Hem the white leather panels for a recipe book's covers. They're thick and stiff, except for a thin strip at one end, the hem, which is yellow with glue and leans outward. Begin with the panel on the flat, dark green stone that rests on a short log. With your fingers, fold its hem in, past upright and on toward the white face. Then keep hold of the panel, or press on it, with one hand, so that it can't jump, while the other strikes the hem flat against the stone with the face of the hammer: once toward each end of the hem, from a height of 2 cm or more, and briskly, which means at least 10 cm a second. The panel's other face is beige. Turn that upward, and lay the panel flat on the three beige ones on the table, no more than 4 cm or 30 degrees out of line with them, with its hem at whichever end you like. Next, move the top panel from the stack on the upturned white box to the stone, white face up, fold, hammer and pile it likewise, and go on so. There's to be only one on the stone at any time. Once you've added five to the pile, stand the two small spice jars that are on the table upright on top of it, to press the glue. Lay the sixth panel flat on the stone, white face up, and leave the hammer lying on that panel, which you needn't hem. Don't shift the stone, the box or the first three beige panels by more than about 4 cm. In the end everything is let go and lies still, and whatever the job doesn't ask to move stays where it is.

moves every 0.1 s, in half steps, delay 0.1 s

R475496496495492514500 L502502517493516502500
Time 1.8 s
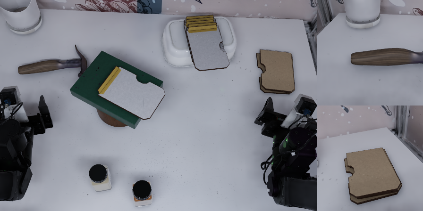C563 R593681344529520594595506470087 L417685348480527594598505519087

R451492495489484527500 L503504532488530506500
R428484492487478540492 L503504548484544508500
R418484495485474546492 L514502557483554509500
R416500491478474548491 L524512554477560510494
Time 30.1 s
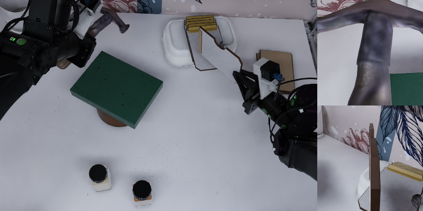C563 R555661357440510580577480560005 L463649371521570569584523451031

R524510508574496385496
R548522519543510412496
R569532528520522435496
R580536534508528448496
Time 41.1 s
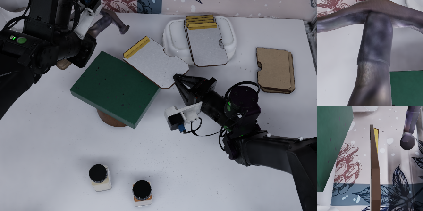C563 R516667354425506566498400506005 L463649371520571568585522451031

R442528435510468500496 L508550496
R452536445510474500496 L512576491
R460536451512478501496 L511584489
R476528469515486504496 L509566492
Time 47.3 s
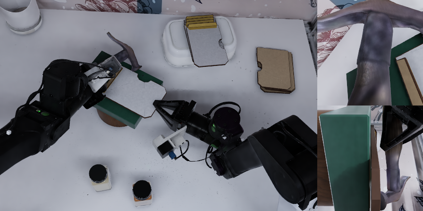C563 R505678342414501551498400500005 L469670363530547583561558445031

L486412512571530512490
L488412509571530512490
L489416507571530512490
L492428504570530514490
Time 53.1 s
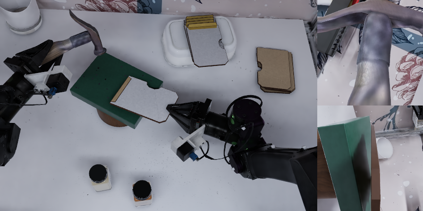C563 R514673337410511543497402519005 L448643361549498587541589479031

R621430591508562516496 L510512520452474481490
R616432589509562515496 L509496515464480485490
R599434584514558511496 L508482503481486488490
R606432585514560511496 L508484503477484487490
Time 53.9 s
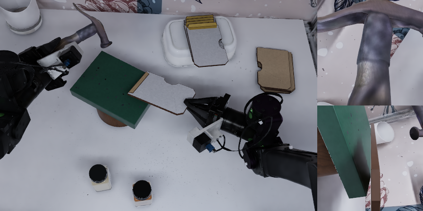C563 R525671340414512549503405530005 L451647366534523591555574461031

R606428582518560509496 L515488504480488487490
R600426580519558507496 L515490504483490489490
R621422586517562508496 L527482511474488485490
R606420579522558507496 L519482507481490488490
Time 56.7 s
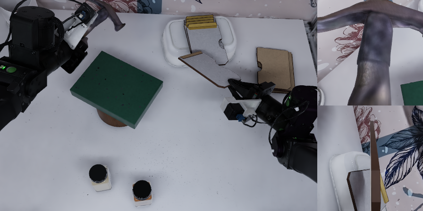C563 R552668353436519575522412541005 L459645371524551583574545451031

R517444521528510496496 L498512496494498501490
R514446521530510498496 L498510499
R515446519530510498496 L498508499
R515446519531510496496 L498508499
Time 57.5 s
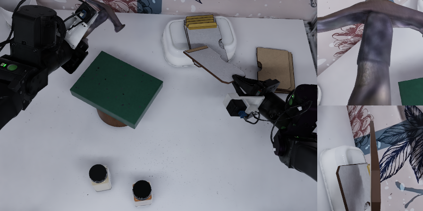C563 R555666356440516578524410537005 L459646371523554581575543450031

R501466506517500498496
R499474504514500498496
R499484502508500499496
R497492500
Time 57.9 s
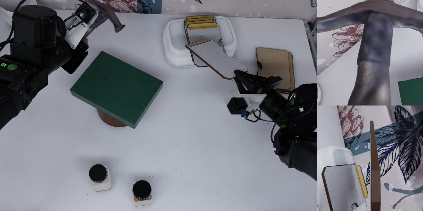C563 R555662357440511580524408530005 L459646371523554581575543450031

R498498499
hold
hold
R498504499
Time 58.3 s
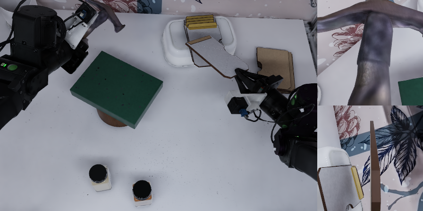C563 R555661357440509580523407529005 L459646371523554581575543450031

R498504499
R498504499
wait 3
R500504500
R500504500471504538496 L508508499485494493490
R500504500443508577496 L517514501471486488490
R500504500418512609496 L524520501458480483490
R500504500406514625496 L525522497453476479490
R500504500400514633496 L511520489462480483490
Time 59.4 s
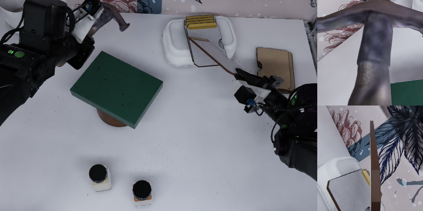C563 R555661357440510580552429547005 L463647373522562576579534449031

R500504500396514637496 L498520483473486489490
R500504500397514640496 L492518481482490494490
R498504499396514642496 L495510486490494497490
R500504500396514642496 L496502495494494498490
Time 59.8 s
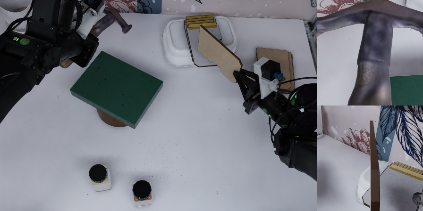C563 R555661356440510580580501560005 L464649372521569569583525450031

R500504500396514642496 L498500496497496498490
R524514508420522613496
R547524518445532584496
R569534525464540560496
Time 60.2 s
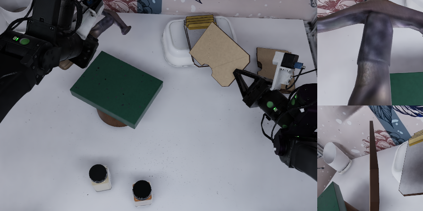C563 R556660357441510580562570537005 L464650371520571568584523451031

R580544531471544548496
R582548531474544540496 L500496500
R582544531479546537496
R584542529480546535496
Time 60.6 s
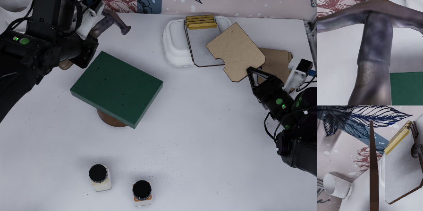C563 R565664361454511588549586515005 L464650371520571568585522452031

R584544529482546534496
R586542529482546534496
R587538532484546533496
R587532534486548532496
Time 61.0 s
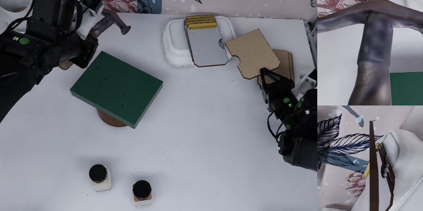C563 R576671364473516595536593495005 L464650371520571568585522452031

R587532534486548532496
R588538533483548532496
R590546531480548533496
R585564528478544531496
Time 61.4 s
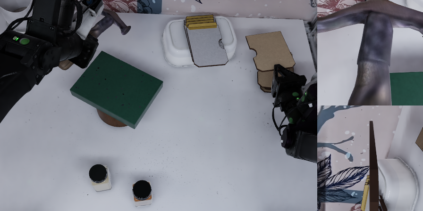C563 R590674370494520598516597481005 L464650371520571568585522452031

R578578523480542530496
R553596513483530522496
R534606506487520513496
R519584502494512505496
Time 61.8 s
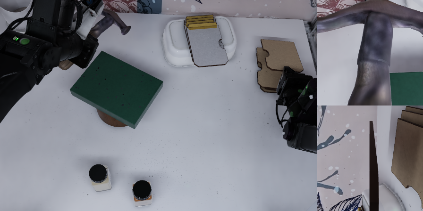C563 R599684374507530595499595470005 L464650371520571568585522452031

R513552503502506501496
R510524500506504499522
R508526496503504500522
R508532496501504498537
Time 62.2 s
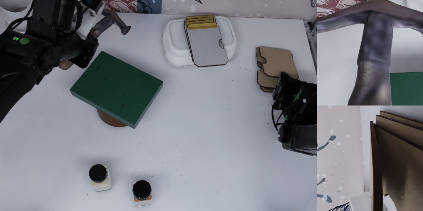C563 R600691375509531595496595469017 L464650371520571568585522452031

R508544493498504499522
R506550492496504499511
R506548489496504499500
R503536467
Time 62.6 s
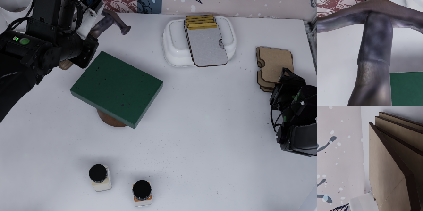C563 R600693375509529595496596471047 L464650371520571568585522452031

R500528442
R480512431496500499500
R463478436498498499500
R449446448507494498500
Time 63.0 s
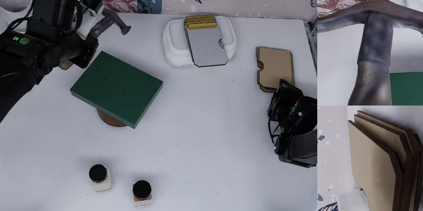C563 R599697367510532594495595468047 L464650371520571568585522452031

R458460463505496496500
R453484459498496499500
R452496451494496501500
R444488442493494502500
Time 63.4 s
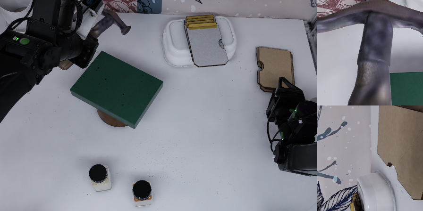C563 R592686362507525597498597475047 L464650371520571568585522452031

R459492455493496499500
R457496457492498501500
R454506452487498500500
R442506440486496502500
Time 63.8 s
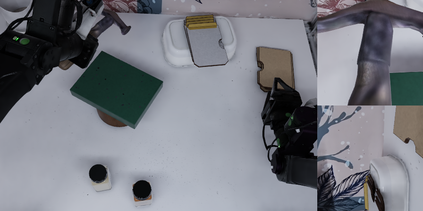C563 R584677356503521598499598479047 L464650371520571568585522452031

R437498451488494499500
R434504464488494499500
R432522490486494499500
R434534507484494498500
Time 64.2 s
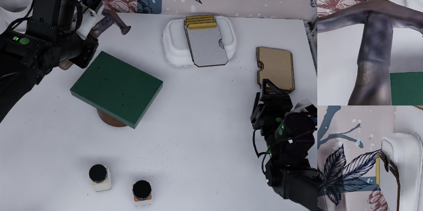C563 R572669351496517598500598483047 L464650371520571568585522452031

R441534530487494497495
R445528548492494497495
R450528552495496496500
R453522547500496497500
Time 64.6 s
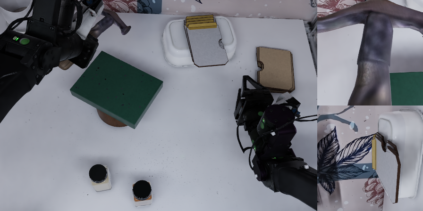C563 R561671355490521597501598479042 L464650371520571568585522452031

R462514539501496498500
R479510527
R483510522501498498500
R480516520
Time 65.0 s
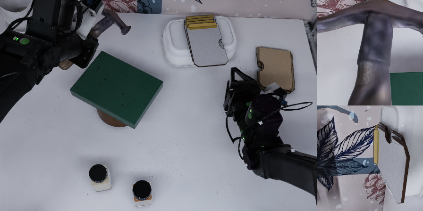C563 R555671361487519597502598481042 L464650371520571568585522452031

R477520520
R479522517497498498500
R483520515
R486522515497498498500
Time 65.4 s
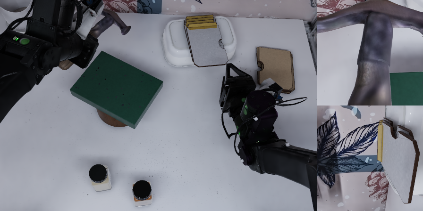C563 R552671364486518597502598482042 L464650371520571568585522452031

R483522515
R483524515
R485524509
R491524505
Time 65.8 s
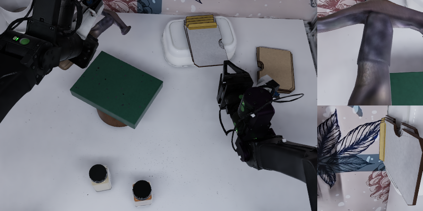C563 R551671366485517597502598483042 L464650371520571568585522452031

R495524504
R496524502
R496526502
R496526502
R496522502
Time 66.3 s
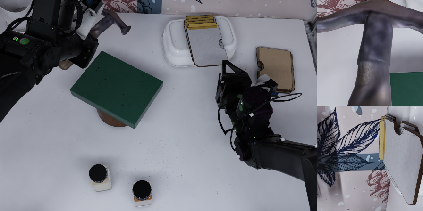C563 R550671366485518597502598482042 L464650371520571568585522452031

R499512502
hold
hold
hold
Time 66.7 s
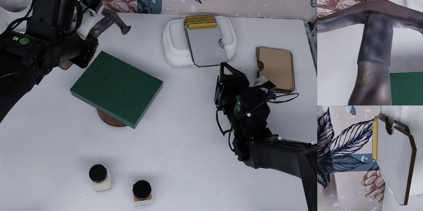C563 R550674366485520597502598481042 L464650371520571568585522452031

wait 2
R497522510506500499500
R494544524510500500500
R491562531513502500500
R492554534519504502500
R490522543526504502500
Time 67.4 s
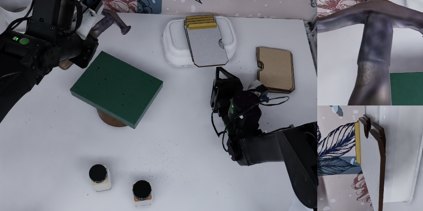C563 R549685370486520597503598480042 L464650371520571568585522452031

R491502554529502505500
R493484558528502504500
R494482556525502504500
R500484536516500502486
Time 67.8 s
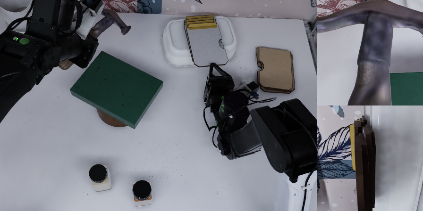C563 R546689379487509599501600491042 L464650371520571568585522452031

R505492516507500501486
R506498502504500498465
R504498501504500498472
R504496501504500498490
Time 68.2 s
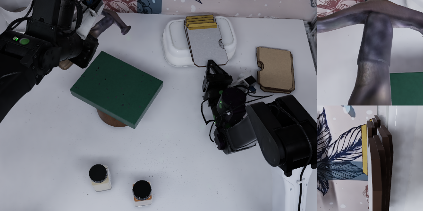C563 R546687382487503599500600497008 L464650371520571568585522452031

R506498499
R506466499
R507438501
R507426501
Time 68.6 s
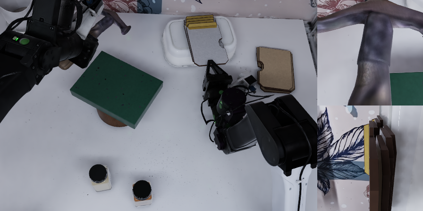C563 R546687382487503599501600497005 L464650371520571568585522452031

R487416480504492501496
R468422463504482501496
R455436447500476500496
R439440438498468499496
